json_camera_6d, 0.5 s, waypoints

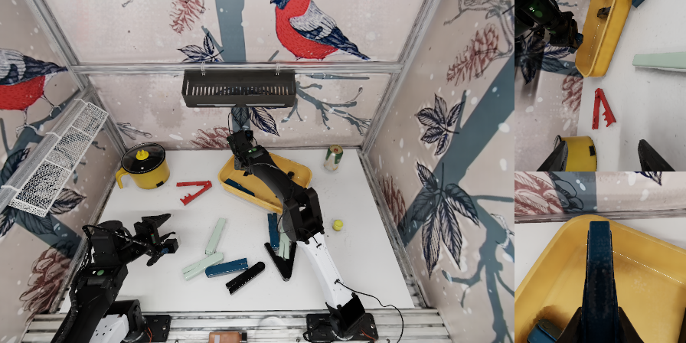R -31 -39 1019, 3 -3 100, 100 3 -3, 26. L -276 169 788, 53 -33 78, 12 94 32, 60. Camera 869, 0 -65 -76
{"right": {"position": [-0.031, -0.039, 1.019], "rotation": [0.027, -0.999, -0.030, 0.999, 0.028, -0.028], "gripper": 0.026}, "left": {"position": [-0.276, 0.169, 0.788], "rotation": [0.841, 0.081, -0.535, 0.116, 0.939, 0.324], "gripper": 0.060}}

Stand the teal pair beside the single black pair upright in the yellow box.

{"right": {"position": [-0.032, -0.023, 1.060], "rotation": [0.092, -0.993, -0.071, 0.989, 0.099, -0.111], "gripper": 0.007}, "left": {"position": [-0.276, 0.169, 0.788], "rotation": [0.840, 0.081, -0.536, 0.115, 0.939, 0.323], "gripper": 0.060}}
